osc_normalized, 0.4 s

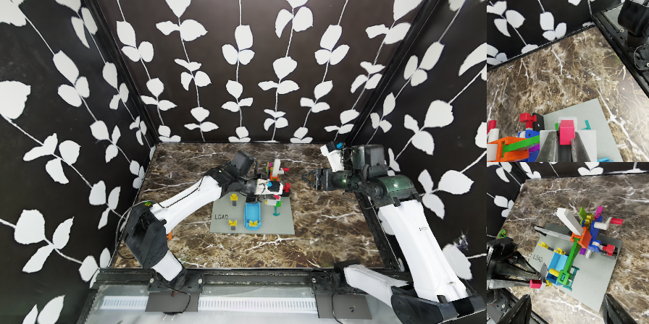R 262 -174 336, 53 57 -63, 38 -82 -43, 62. L 238 -51 244, -4 -84 -54, -94 22 -27, 11. Camera -124 59 883, 63 0 -77, 1 -100 1

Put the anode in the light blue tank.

[-0.161, 0.318, -0.081, 0.295, 0.225, -0.015, -0.33, 0.061, 0.163, 0.035, -0.114, 0.067, 0.143, 1.00]
